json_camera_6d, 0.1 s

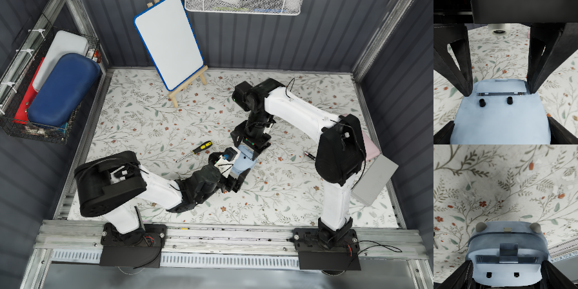R 98 21 873, -17 68 72, 74 57 -36, 67. L 65 61 867, 64 -45 62, 74 59 -34, 88. Camera 885, 1 -51 -86
{"right": {"position": [0.098, 0.021, 0.873], "rotation": [0.652, -0.466, 0.599, 0.739, 0.569, -0.361], "gripper": 0.067}, "left": {"position": [0.065, 0.061, 0.867], "rotation": [0.212, -0.675, -0.707, 0.735, 0.587, -0.340], "gripper": 0.088}}

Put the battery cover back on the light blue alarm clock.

{"right": {"position": [0.099, 0.015, 0.863], "rotation": [0.658, -0.479, 0.581, 0.733, 0.585, -0.348], "gripper": 0.067}, "left": {"position": [0.064, 0.063, 0.870], "rotation": [0.228, -0.678, -0.699, 0.735, 0.590, -0.333], "gripper": 0.047}}
